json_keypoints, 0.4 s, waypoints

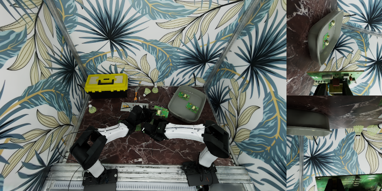R 292 -113 152, 83 -40 -40, 41 91 -4, 7. L 325 -56 180, 48 -82 -31, 36 -14 92, 21. Camera -93 67 887, 63 -6 -78, -9 -100 1
{"right": {"points": [192.9, -65.9, 200.3, 286.5, -125.6, 153.0, 297.8, -100.9, 151.8]}, "left": {"points": [267.4, 42.0, 217.1, 332.6, -59.2, 198.8, 317.7, -53.4, 160.5]}}

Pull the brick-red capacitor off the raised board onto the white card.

{"right": {"points": [193.0, -65.6, 200.5, 288.1, -122.1, 152.9, 296.4, -103.9, 152.1]}, "left": {"points": [271.0, 39.2, 214.2, 336.0, -62.2, 196.0, 320.7, -56.4, 157.4]}}
